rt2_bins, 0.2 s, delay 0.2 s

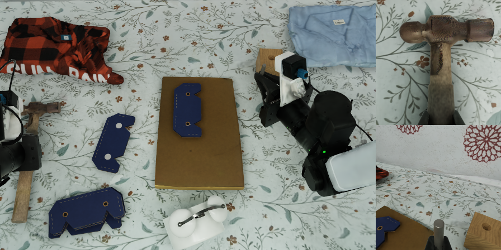R 427 -158 114, 88 46 -13, 47 -88 0, 7. L 316 320 27, 58 5 -81, 7 -100 0, 23. Camera 3 -1 696, 48 -1 -88, 0 -100 1

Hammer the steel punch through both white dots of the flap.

0 128 128 128 128 128 128 255 128 128 128 128 128 128 255
